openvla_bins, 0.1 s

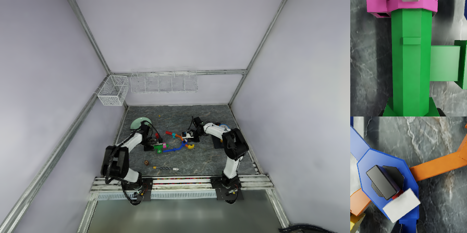R 119 202 923, -47 59 66, -11 -78 62, 13. L -183 255 891, 27 57 78, 16 77 -62, 39. Camera 889, -1 -62 -78

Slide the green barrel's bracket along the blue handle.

128 127 129 129 129 127 0 128 128 128 128 128 128 0
